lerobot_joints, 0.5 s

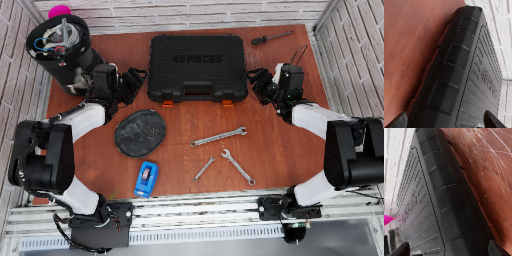R joints 3 97 45 16 -22 59, 435 -222 100, 73 41 -55, -33 -49 -80, 75. L joints -8 101 51 13 18 -60, 449 182 99, 70 -43 -57, 32 -53 79, 75. Camera -21 19 856, 35 -2 -94, -4 -100 1
{"right_j1.pos": 2.9, "right_j2.pos": 96.8, "right_j3.pos": 44.9, "right_j4.pos": 16.4, "right_j5.pos": -21.8, "right_j6.pos": 59.2, "right_grip.pos": 80, "left_j1.pos": -8.3, "left_j2.pos": 101.1, "left_j3.pos": 51.1, "left_j4.pos": 13.3, "left_j5.pos": 18.2, "left_j6.pos": -60.2, "left_grip.pos": 80}

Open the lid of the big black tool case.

{"right_j1.pos": 2.5, "right_j2.pos": 97.1, "right_j3.pos": 43.8, "right_j4.pos": 17.9, "right_j5.pos": -23.0, "right_j6.pos": 58.0, "right_grip.pos": 80, "left_j1.pos": -9.0, "left_j2.pos": 100.5, "left_j3.pos": 49.8, "left_j4.pos": 15.7, "left_j5.pos": 19.1, "left_j6.pos": -60.3, "left_grip.pos": 80}
